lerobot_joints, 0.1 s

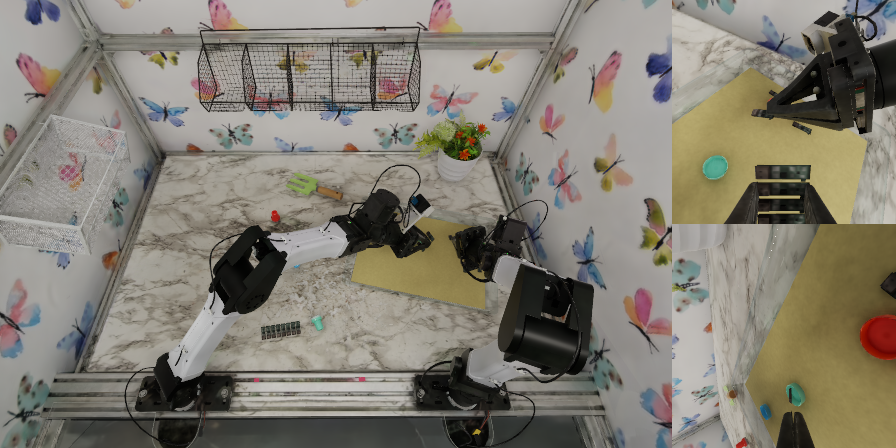R joints -19 87 35 4 -27 61, 358 -348 75, 73 23 -64, -60 -24 -77, 1. L joints -52 137 106 0 25 -4, 334 -246 113, 14 -87 -47, -92 -29 26, 31. Camera -142 -29 878, 57 0 -82, 0 -100 0
{"right_j1.pos": -19.2, "right_j2.pos": 86.8, "right_j3.pos": 35.4, "right_j4.pos": 4.5, "right_j5.pos": -27.0, "right_j6.pos": 60.6, "right_grip.pos": 1, "left_j1.pos": -52.4, "left_j2.pos": 137.0, "left_j3.pos": 105.5, "left_j4.pos": 0.4, "left_j5.pos": 25.2, "left_j6.pos": -3.7, "left_grip.pos": 33}

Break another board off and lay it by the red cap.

{"right_j1.pos": -20.7, "right_j2.pos": 94.4, "right_j3.pos": 35.5, "right_j4.pos": 8.9, "right_j5.pos": -24.3, "right_j6.pos": 64.8, "right_grip.pos": 0, "left_j1.pos": -52.1, "left_j2.pos": 137.1, "left_j3.pos": 105.5, "left_j4.pos": 0.4, "left_j5.pos": 25.5, "left_j6.pos": -3.6, "left_grip.pos": 22}
